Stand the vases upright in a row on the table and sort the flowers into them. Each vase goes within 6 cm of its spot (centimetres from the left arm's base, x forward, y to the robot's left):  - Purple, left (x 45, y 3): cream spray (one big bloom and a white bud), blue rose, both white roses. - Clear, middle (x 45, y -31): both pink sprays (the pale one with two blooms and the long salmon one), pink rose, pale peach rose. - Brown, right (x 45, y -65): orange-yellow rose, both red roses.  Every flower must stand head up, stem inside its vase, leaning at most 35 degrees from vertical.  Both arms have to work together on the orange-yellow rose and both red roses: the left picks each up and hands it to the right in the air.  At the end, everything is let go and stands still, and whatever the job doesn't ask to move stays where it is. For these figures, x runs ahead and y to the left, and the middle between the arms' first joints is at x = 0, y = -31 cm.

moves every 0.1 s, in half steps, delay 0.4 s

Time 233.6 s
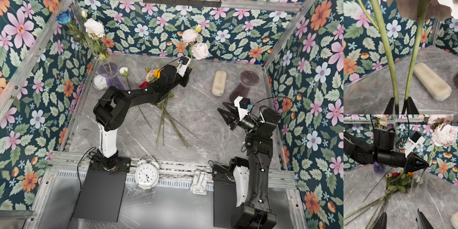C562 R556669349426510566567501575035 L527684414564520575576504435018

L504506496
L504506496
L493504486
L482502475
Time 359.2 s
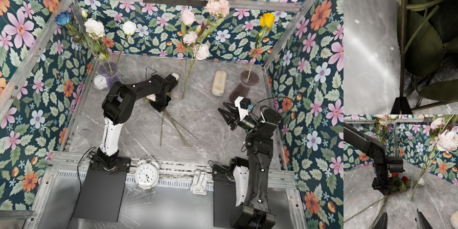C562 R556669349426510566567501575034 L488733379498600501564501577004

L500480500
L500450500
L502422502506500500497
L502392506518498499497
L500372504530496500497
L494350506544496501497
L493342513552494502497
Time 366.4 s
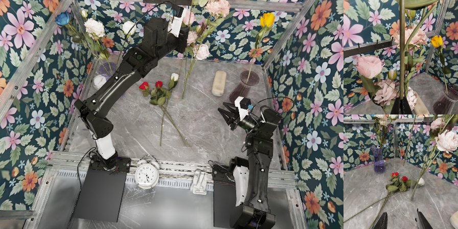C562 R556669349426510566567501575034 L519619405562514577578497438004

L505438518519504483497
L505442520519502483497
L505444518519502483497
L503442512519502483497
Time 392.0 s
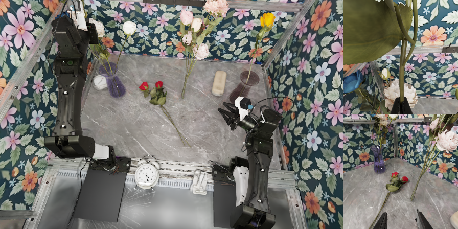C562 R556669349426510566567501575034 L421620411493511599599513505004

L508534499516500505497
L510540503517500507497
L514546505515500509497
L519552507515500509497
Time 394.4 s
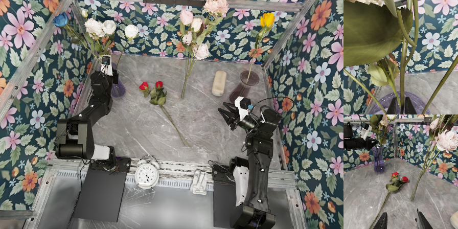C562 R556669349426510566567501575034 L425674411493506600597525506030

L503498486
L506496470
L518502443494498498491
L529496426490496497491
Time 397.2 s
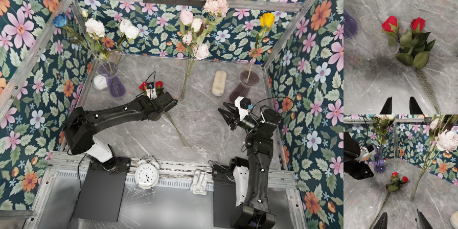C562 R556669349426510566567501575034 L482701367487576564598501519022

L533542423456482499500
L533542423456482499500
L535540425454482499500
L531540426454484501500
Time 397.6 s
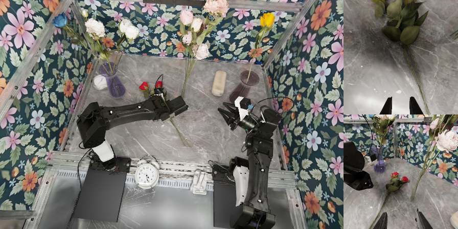C562 R556669349426510566567501575034 L493708360491586550597496525022

L533540423454484501500
L532540421454484501500
L529538424456484503500
L510526439464486507500
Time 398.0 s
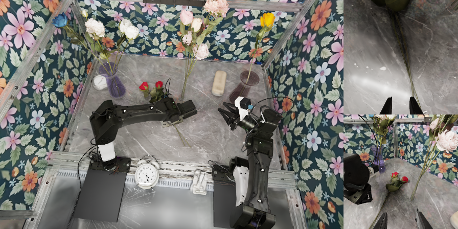C562 R556669349426510566567501575034 L506715351496595532595494531022

L500524446469488508500
L495524452473490510500
L495526454475490510500
L495524458477492510500
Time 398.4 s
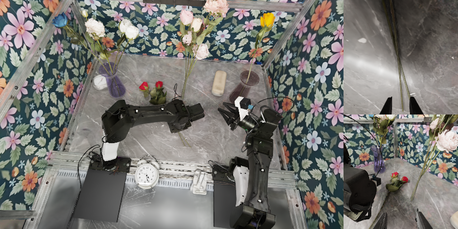C562 R556669349426510566567501575034 L514720344500598519593493536022

L493520464479492510500
L492514469481494509500
L486514473485494511500
L480516473485494513500
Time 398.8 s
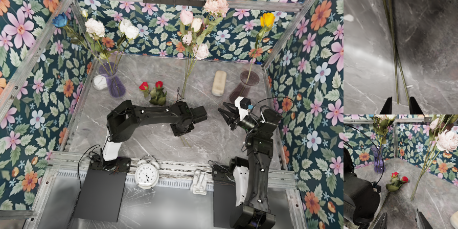C562 R556669349426510566567501575034 L518724340501599510592495539022

L478518476487494513500
L476520476487496513500
L474516476487496515500
L468514476487496517500
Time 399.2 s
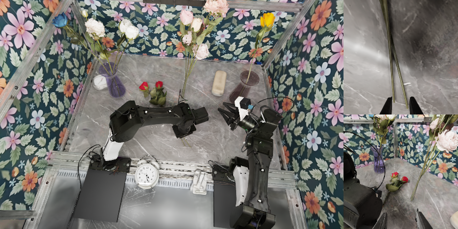C562 R556669349426510566567501575034 L520726339504600507591494540022

L464514477489496519500
L464510477489496517500
L464508479489496517500
L462508479489496519500
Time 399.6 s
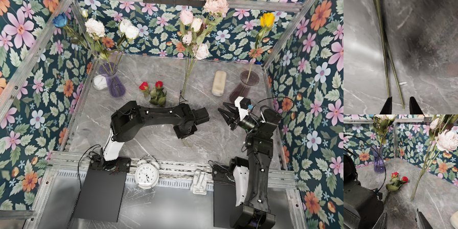C562 R556669349426510566567501575034 L522728339505600506591493541022

L460508479489498519500
L465506482491498517500
L473502486493500513500
L479500491497500508500
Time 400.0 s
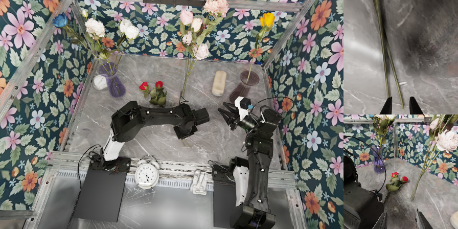C562 R556669349426510566567501575034 L522728338505600505591493542022

L488500495498500506500
L494500498
hold
hold
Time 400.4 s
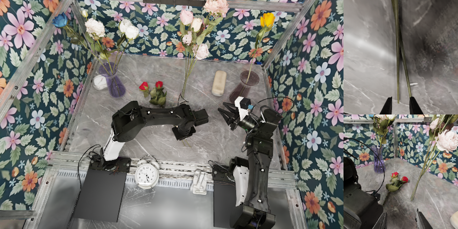C562 R556669349426510566567501575034 L518729336499600501591500542022

hold
hold
hold
hold
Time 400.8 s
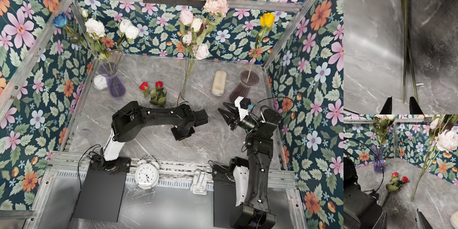C562 R556669349426510566567501575034 L517729336497600501591502542022

hold
L504504498
L506508494
L507512491
L507514491
L505518492
L503518492
L503520490
L502520494
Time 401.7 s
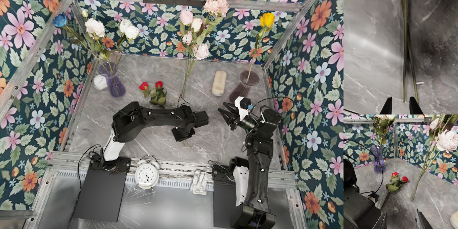C562 R556669349426510566567501575034 L518730334497600501591502542022

L502522496
L500524500
L500524500
L500524500
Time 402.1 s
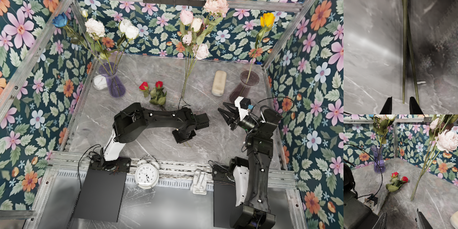C562 R556669349426510566567501575034 L519732333497600501591502542022

L500524502
L500524500
L500524502
L498522500
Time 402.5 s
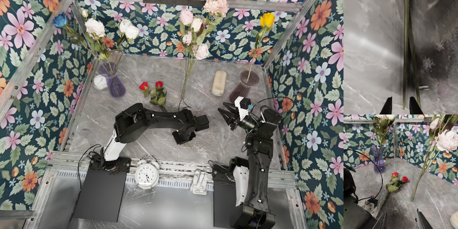C562 R556669349426510566567501575034 L519734333497600501591502542022

L500522502
L500500500
hold
L500498500
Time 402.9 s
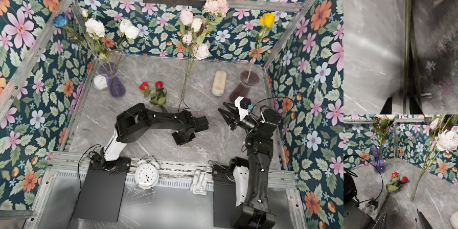C562 R556669349426510566567501575034 L519737332497600501591502542022

L500496500
L500494500
L498492500
L500492500
L500492500500500500478
L498494500500500500478
L500492500500500500493
L500492500
L500494500
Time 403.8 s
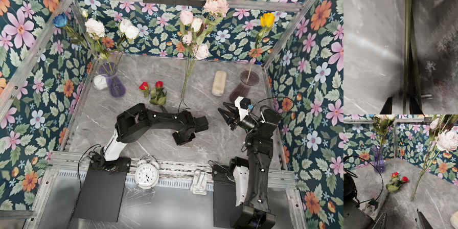C562 R556669349426510566567501575034 L519737332497600501591502542007

L502494502
L502482502
L504472502
L502444502504500498497
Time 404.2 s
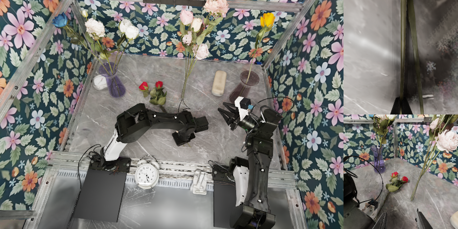C562 R556669349426510566567501575034 L518737332496600500591503542004

L500420500506500496497
L498386502515500491497
L496362504525498488497
L494352506535496485497
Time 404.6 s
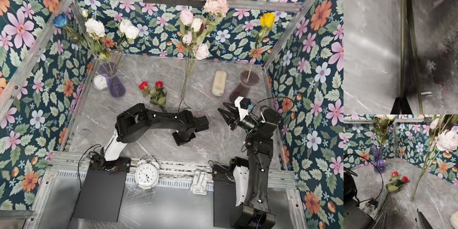C562 R556669349426510566567501575034 L519735333496600500591503542004

L493354509541496485497
L487388511535494489497
L487416517530494494497
L487452519522494496497
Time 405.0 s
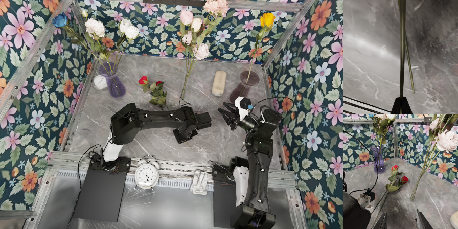C562 R556669349426510566567501575034 L521715331504599511591492542004

L491474517514496499497
L495482512510498497497
L497482512508498495497
L499482510508498495497
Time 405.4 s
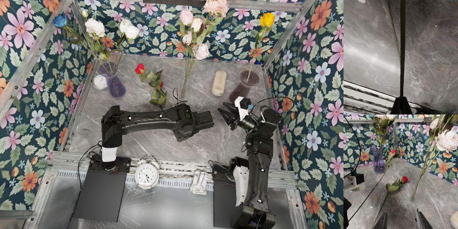C562 R556669349426510566567501575034 L520704332507597522590485541004

L501482510508498495497
L501484508508498495497
L500488506506500496497
L502492504
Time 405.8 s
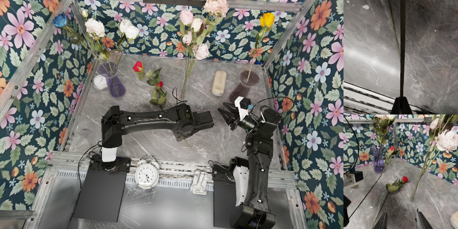C562 R556669349426510566567501575034 L519703332505597523590485542004

hold
L504504500
L504504500
L504504500
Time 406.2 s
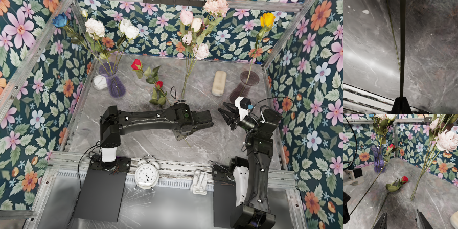C562 R556669349426510566567501575034 L519701333507596526589482542004

L502504500
L502504500
L500506498
L500506498
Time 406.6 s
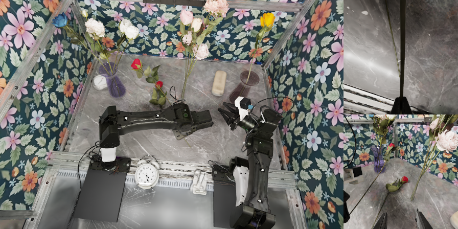C562 R556669349426510566567501575034 L519701333508596527589481542004

L500506498
L498506498
L498506500
L498504500
L498506500
L498504500
L498504500
L498504500
L498504500
R494490504 L495504492502504502497
R486478507 L493502482506506500497
R471454514 L488500467516514499497
R464432523 L485490457526520494497
R468434524500506500500 L489476465525518490497
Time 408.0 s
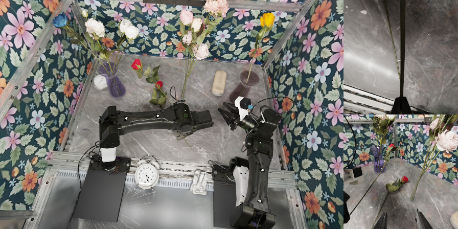C562 R556669349425510566566501575034 L519702333507596527589482541004

R472436530498510502500 L492470474529516486497
R472440534494514502500 L495472482531516486497
R468436534494512502500 L491480483531516488497
R468428534496512500500 L495478482531518488497
